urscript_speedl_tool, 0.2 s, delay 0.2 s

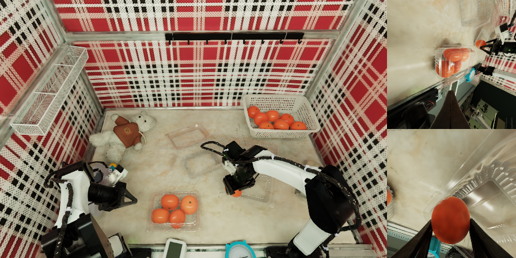R 168 825 358, -10 99 -3, 91 10 40, 62. L -214 736 277, 69 72 8, 71 -70 9, 0. Camera 890, 0 77 64, 100 0 0

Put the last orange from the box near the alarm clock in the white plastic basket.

speedl(in_tool([0.005, 0.000, -0.003, -0.01, 0.02, 0.00]), a=5) # right
rq_move(144) # right
speedl(in_tool([0.000, 0.000, 0.000, 0.00, 0.00, 0.00]), a=5) # left
rq_move(255) # left
